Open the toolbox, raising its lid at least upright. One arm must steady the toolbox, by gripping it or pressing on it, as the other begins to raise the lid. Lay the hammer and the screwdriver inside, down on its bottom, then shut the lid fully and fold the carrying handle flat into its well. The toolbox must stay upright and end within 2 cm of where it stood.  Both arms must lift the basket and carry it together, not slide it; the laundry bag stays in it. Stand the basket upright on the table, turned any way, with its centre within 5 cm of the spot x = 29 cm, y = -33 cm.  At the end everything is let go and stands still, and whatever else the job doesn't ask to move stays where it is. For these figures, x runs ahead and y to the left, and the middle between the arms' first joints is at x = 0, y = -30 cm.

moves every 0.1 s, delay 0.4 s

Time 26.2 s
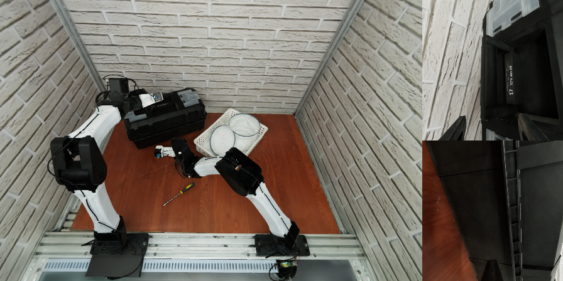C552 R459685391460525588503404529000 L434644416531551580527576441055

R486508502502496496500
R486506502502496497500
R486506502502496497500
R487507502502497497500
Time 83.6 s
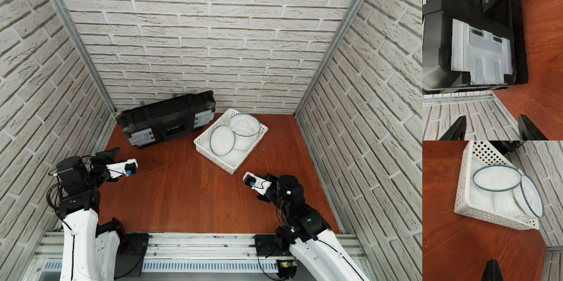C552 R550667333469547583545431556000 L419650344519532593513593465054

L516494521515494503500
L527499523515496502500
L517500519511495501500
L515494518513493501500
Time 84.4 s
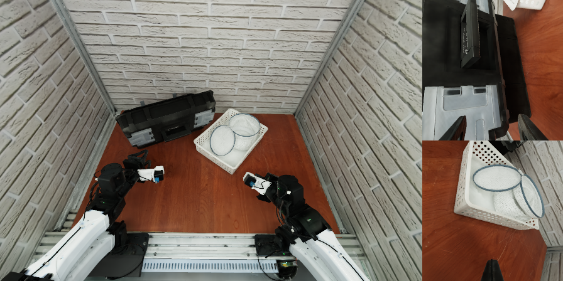C552 R550667333469547583545431556000 L440662351527523593502597475054

L508480514515492499500
L510481514514494499500
L510483513512495499500
L508480512512495498500
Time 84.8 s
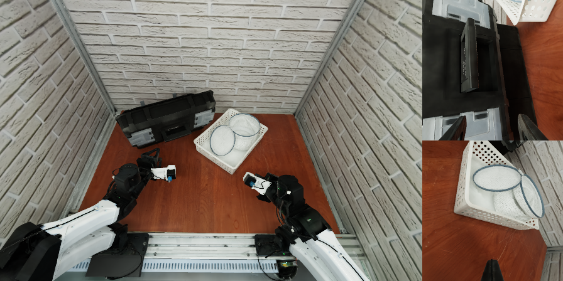C552 R550667333469547583545431556000 L451664354528517594499598482054

L507478511511495497500
L506481510510496498500
L505484510509496498500
L505488509507497499500
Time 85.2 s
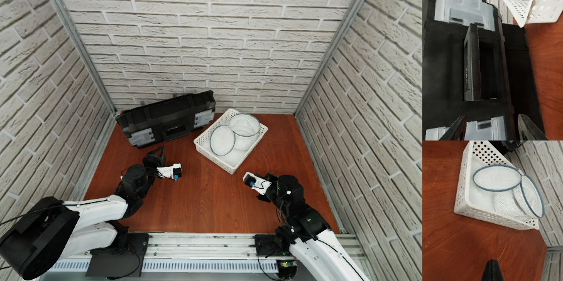C552 R550667333469547583545431556000 L455664357525512596498599488054

L506489509507497499500
L504489507506497499500
L502491506505497499500
L500491505505497499500
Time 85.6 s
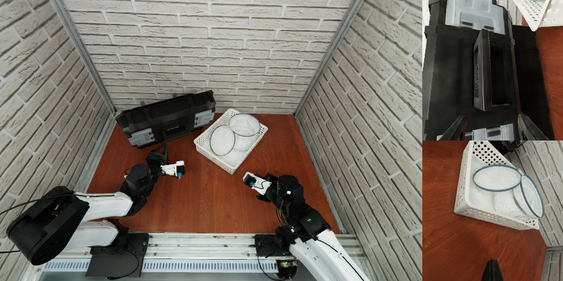C552 R550667333469547583545431556000 L458661359524507597498600494054

L499493505504498499500
L499494505504498499500
L500494504503498499500
L499495504503498499500
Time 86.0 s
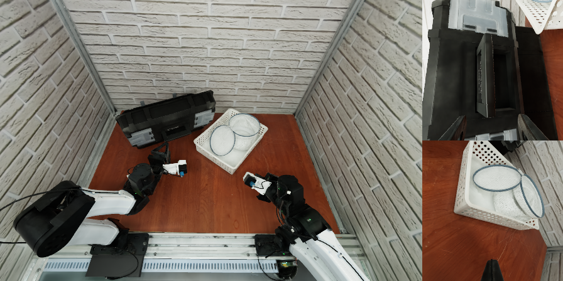C552 R550667333469547583545431556000 L460660360524504597498600496054

L499495502502499499500
L500498501
hold
hold
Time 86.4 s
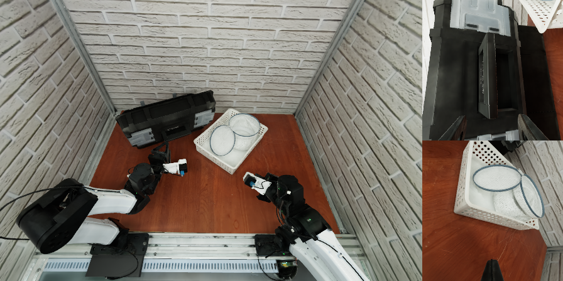C552 R550667333469547583545431556000 L460659361523502597498600498054

hold
hold
L502502512503500501500
L504503524506500503500
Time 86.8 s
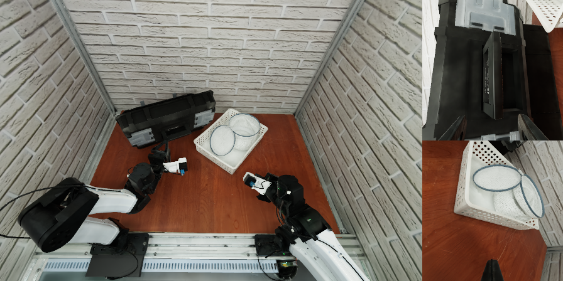C552 R550667333469547583545431556000 L459658361522500598499600500054

L507502533508500504500
L507495535511501503500
L507483529514502502500
L506479523513503502500
L504482511510503502460
L503488504506503501460
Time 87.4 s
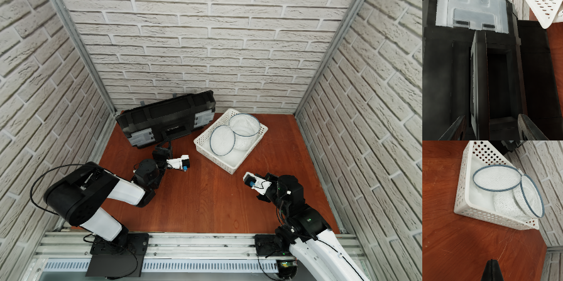C552 R550667333469547583545431556000 L461663369520500598495600501054

L502497499503502501464
L501497499502502500484
L502497498501502500487
L502499498500503499487
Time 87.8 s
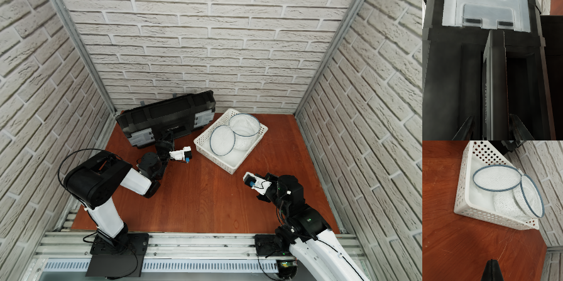C552 R550667333469547583545431556000 L462658377520490597493599512026

L502499498500503500487
L498489507494503496490
L494478515487502493490
L490474525480502490490
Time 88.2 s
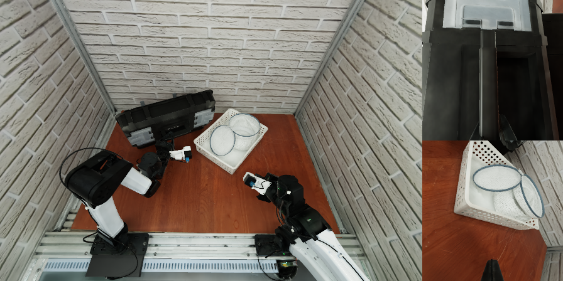C552 R550667333469547583545431556000 L462658377520488597492599513013

L487475530477501489490
L486478534476501489490
L485482534474501488490
L485488534473501488490
